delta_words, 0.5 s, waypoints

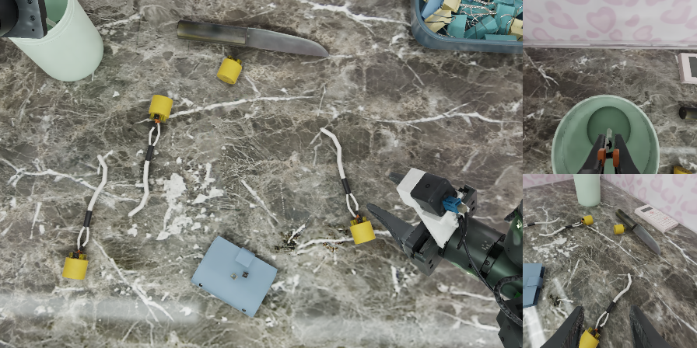R 169 616 72, -69 48 54, 62 0 78, 44. L -280 594 325, 3 77 64, 100 0 -4, 11. Camera 768, 2 99 16, 100 -2 0

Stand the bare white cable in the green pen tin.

R right 0 close 1 L left 3 down 15 away 6 tipnear 3 ccw 1 close 11
